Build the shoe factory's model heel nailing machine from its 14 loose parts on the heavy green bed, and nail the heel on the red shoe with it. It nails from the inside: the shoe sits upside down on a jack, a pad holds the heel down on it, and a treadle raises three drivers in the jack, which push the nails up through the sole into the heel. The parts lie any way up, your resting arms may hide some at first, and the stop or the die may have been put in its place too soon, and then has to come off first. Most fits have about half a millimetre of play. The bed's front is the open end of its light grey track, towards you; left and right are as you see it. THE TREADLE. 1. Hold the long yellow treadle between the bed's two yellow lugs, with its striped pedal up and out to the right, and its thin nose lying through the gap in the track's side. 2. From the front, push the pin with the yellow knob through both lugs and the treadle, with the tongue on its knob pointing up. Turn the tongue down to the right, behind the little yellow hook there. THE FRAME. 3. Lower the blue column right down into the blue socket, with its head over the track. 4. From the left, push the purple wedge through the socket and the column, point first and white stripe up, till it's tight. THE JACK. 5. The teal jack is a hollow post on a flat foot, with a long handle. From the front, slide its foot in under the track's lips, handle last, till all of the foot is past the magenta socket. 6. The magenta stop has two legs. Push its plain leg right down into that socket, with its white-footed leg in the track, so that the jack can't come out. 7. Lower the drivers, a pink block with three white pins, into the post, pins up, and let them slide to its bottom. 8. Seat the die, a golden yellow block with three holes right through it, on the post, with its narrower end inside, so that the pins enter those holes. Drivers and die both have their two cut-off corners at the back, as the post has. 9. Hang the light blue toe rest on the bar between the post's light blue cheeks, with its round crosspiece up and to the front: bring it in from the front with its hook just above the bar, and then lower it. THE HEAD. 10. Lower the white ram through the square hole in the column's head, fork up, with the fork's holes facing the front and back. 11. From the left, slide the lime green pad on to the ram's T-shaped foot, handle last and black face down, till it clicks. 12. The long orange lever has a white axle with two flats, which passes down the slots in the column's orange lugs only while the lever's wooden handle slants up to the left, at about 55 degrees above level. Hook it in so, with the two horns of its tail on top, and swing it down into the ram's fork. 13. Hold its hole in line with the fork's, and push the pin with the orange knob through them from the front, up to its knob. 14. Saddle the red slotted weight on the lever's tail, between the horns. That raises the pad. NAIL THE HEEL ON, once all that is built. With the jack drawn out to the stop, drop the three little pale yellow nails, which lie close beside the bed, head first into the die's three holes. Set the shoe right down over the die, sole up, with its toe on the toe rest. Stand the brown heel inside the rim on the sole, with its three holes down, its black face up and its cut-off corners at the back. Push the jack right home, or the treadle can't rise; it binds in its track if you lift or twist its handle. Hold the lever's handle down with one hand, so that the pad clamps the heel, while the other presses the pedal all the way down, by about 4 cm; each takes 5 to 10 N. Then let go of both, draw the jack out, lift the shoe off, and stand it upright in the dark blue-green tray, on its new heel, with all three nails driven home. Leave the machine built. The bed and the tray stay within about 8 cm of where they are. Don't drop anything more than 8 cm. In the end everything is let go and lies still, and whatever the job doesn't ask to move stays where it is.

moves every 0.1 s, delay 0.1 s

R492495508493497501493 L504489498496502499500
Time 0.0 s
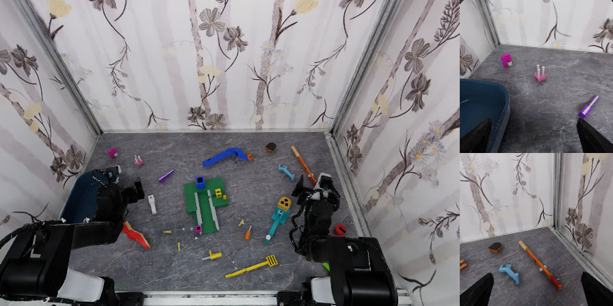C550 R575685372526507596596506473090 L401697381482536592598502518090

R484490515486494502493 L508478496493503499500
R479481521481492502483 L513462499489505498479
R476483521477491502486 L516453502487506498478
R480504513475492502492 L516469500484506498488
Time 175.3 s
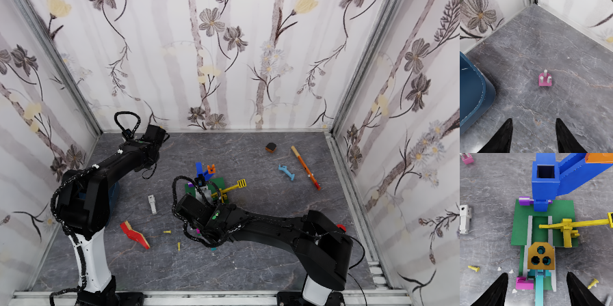C550 R479692351483572568597499525059 L407696406448571547571506570043

R501498503 L494507530505503498500
L496504527506503498500
L497501523506502498500
L498500521506502497500
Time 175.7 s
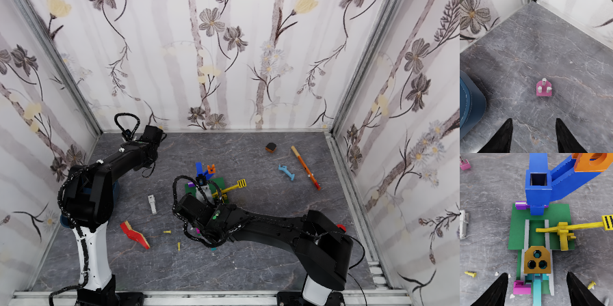C550 R479692352484570570597499523059 L404702411447571547571506571043

L499500519505502497500
L499499518505502498500
L499499517504502498500
L499499517505502498500
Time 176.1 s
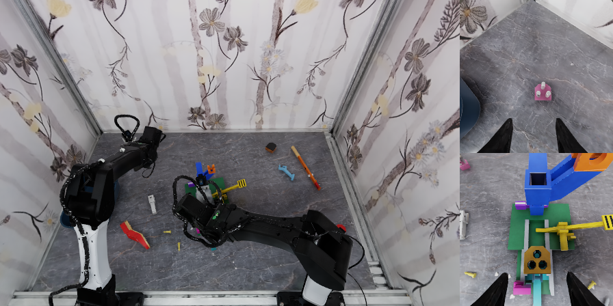C550 R479692352485570570597499523059 L403705413447571547571505571043

L499499517505502498500
L500497516505502498500
L501495514504502498500
L501494513504502498500
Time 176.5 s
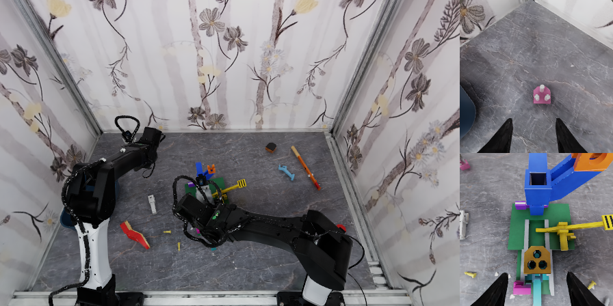C550 R479692352485570570597499523059 L402707414447570548571505571043

L501493512504502498500
L502493512504502498500
L501493512504502498500
L501494511503502498500
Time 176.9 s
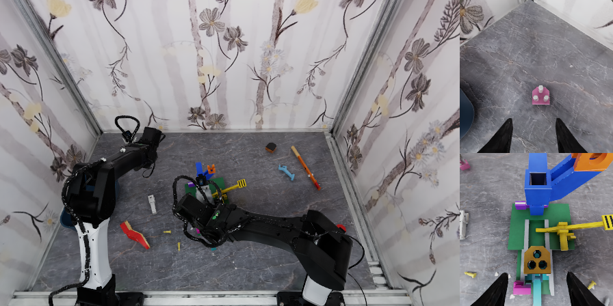C550 R479692352485570570597499523059 L402706415448570549571504570043

L501495508502501498500
L501498504
hold
hold
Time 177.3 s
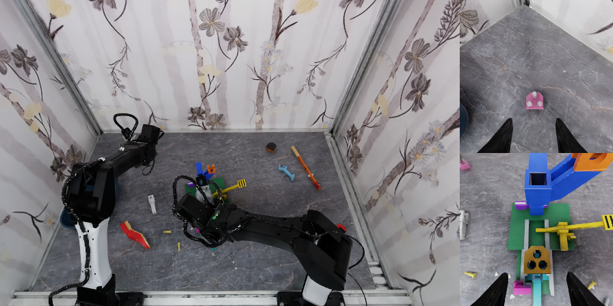C550 R479692352485570570597499523059 L402705417450570551572501570043

hold
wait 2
L497508502
L493516504
L494515504
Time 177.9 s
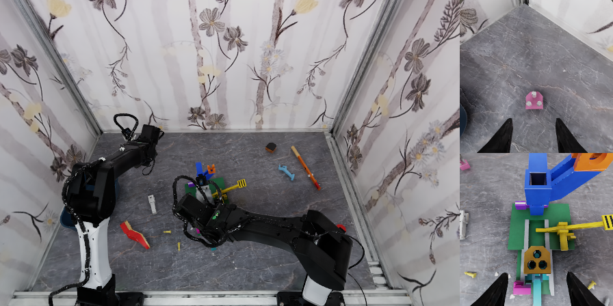C550 R479692352485570570597499523059 L402706418450570551572501569043

L493515505
L494513506
L495513506
L495513505
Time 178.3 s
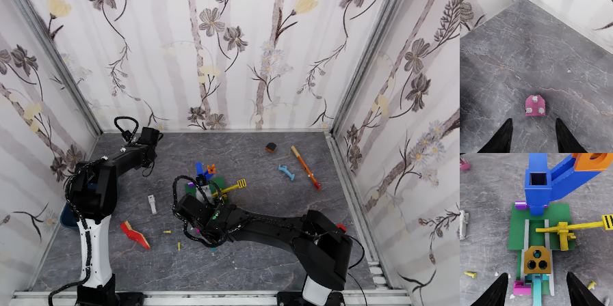C550 R479692352485570570597499523059 L400711419450570550572501570043

L496508504
L497506504
L497505504
L497507504
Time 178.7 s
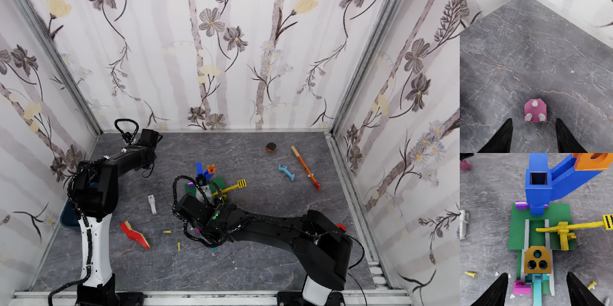C550 R479692352484570570597499523059 L399714420450570550572501570043

L497507503
L497505503
L498502503
L498501503
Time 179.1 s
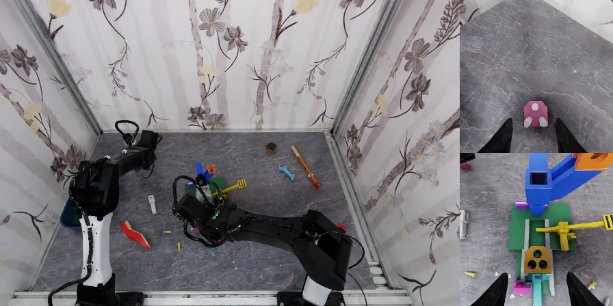C550 R479692352484570570597499523059 L398716421450571550572502570043

L498501502
L498501502
L499500502
hold
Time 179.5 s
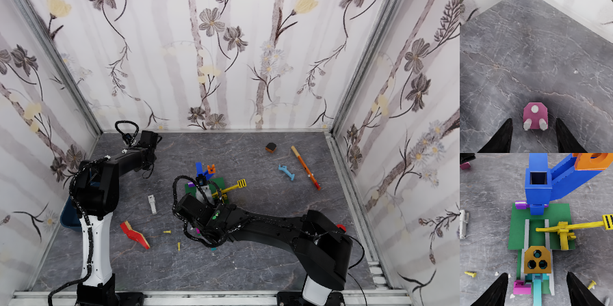C550 R479692352485570570597499523059 L398717421450570550572501570043

hold
hold
hold
hold
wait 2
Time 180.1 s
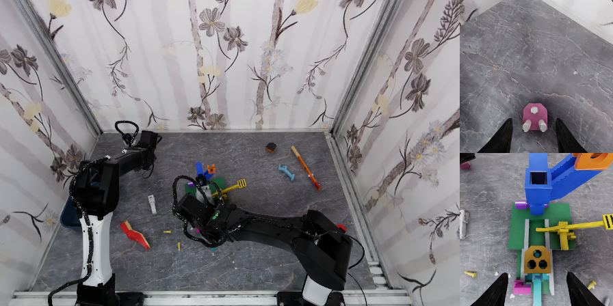C550 R479692352485570570597499523059 L398717422450570551572501570043

L500500500500501500460
L500500500500501500460
L500500500500500500477
L500500499500500501478
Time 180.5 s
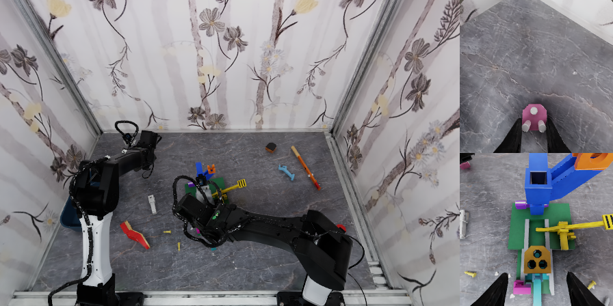C550 R479692352485570570597499523059 L398717422450570551572501569022

L500500499500500501478
L500500499500500500478
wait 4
R499508505
R498515509
R497521512
R497521512
R497518510
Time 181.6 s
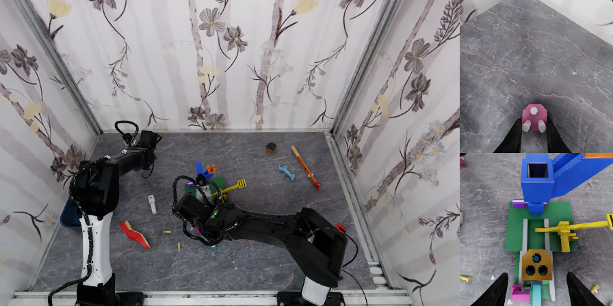C550 R479696354486571569598498522059 L398717422450570551572501569022

R496514508
R496511508
R497510507
R498510506
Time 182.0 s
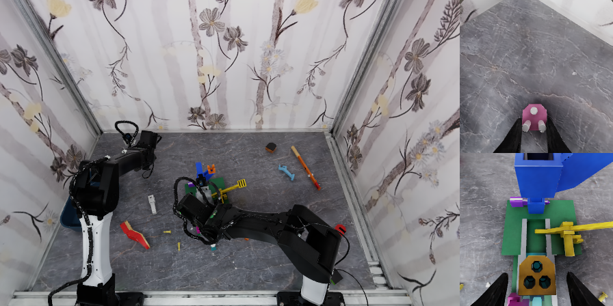C550 R479700356486571569598498522059 L398717422450570551572501569022

R499509505
R499508504
R499507504
R500506503
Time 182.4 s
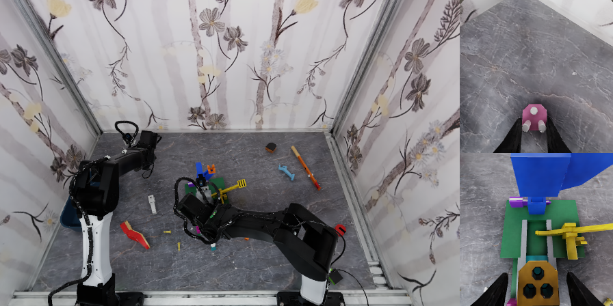C550 R478702357485571569598499522059 L398717422450570551572501569022

R500506503
R500505502
R500505502
R501504501
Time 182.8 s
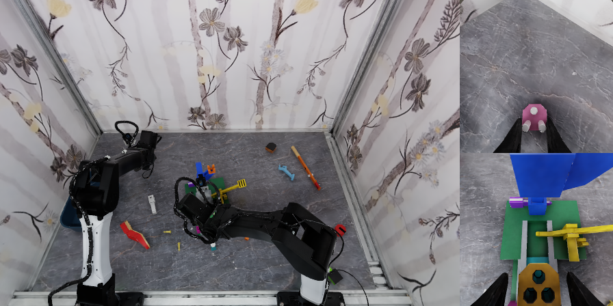C550 R478703358485571569597499522059 L398717422450570551572501569022

R501504501
R501504501
R501504501
R501503501
hold
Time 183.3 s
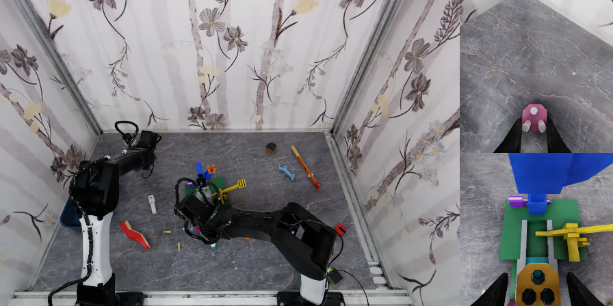C550 R478704358485570569597499523059 L398717422450570551572501569022

hold
hold
hold
hold
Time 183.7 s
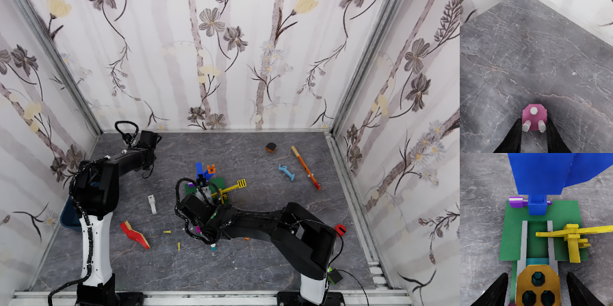C550 R478704358484570570597499523059 L398717422450570551572501569022

hold
R501500500499500500460
R501500500499500500460
R501500500499500500460
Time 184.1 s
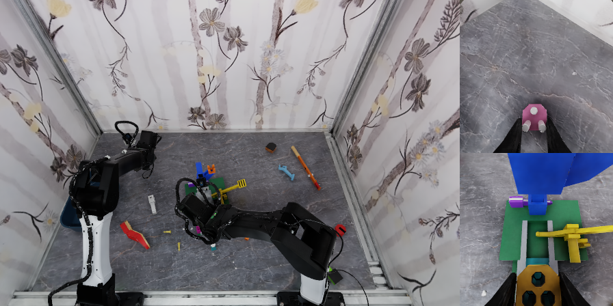C550 R478704358484570569597499523040 L398717422450570551572501569022

R500500499499500500462
R500500499499500499462
R500500499499500500462
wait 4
R500493499 L500491500
R500487499 L500481500
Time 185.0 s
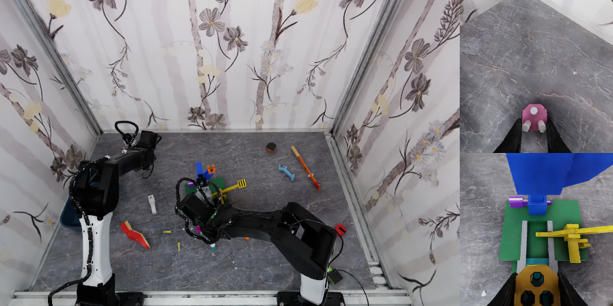C550 R478704358484570569597500523039 L398717422450570551572501569022

R501475498 L502466497
R501462498 L505450498
R504445493498498504490 L517436493504502499490
R508430489496496508490 L528425490507504499490
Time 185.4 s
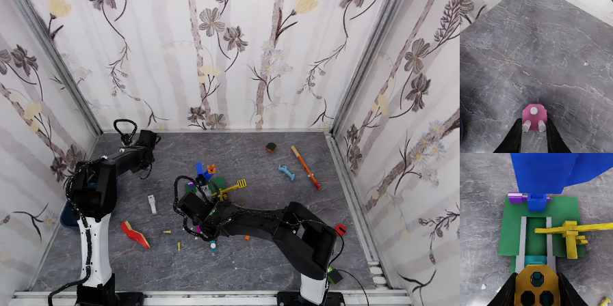C550 R479702357486574566597497524039 L397714416449574544572508569022

R512428485494494510490 L536430488509505498490
R516436483493493509490 L540442487508505498490
R518448481492492507490 L536459484506504499490
R520458478492491505490 L532472480503503499490
